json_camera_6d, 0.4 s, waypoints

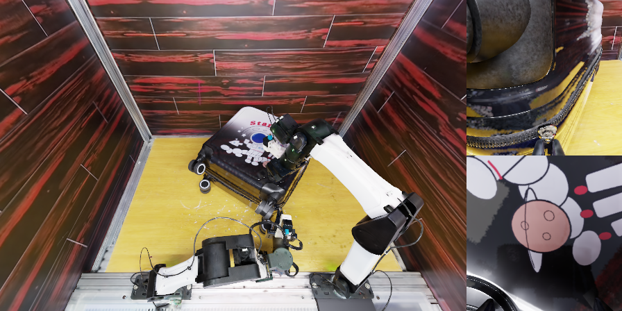R 166 61 658, -11 48 87, 85 -41 33, 73. L 178 222 699, 14 -79 60, 99 11 -8, 8. Camera 797, -1 -63 -78
{"right": {"position": [0.166, 0.061, 0.658], "rotation": [-0.517, -0.775, 0.363, 0.849, -0.412, 0.330], "gripper": 0.073}, "left": {"position": [0.178, 0.222, 0.699], "rotation": [0.004, -0.608, -0.794, 0.991, 0.112, -0.080], "gripper": 0.008}}

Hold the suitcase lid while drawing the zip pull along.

{"right": {"position": [0.176, 0.060, 0.640], "rotation": [-0.506, -0.814, 0.286, 0.849, -0.412, 0.332], "gripper": 0.065}, "left": {"position": [0.173, 0.241, 0.683], "rotation": [0.014, -0.608, -0.794, 0.990, 0.119, -0.074], "gripper": 0.067}}
